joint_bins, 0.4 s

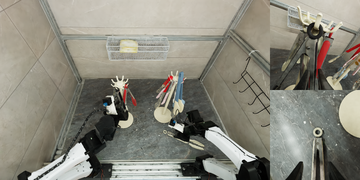R joints 13 63 34 -44 -22 -49, 193 -199 69, 19 42 -89, 90 -43 0, 45. L joints -50 43 39 0 -37 -20, 262 150 327, 97 -24 -6, -21 -93 31, 17. Camera -115 85 886, 64 -2 -77, -1 -100 1

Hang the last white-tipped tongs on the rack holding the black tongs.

128 128 128 128 128 128 123 94 104 125 107 94 126 46
